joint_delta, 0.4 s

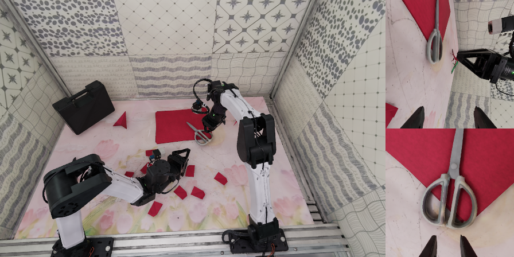R joints 13 130 117 -70 -12 -33, 449 -170 79, 5 24 -97, 72 -68 -13, 26. L joints -57 111 40 57 -20 -93, 304 -63 91, 78 -58 -24, 19 -15 97, 55. Camera -106 -68 794, 62 -3 -79, -5 -100 0

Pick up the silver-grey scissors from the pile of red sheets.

R490532518569547479501 L513558489650485527501
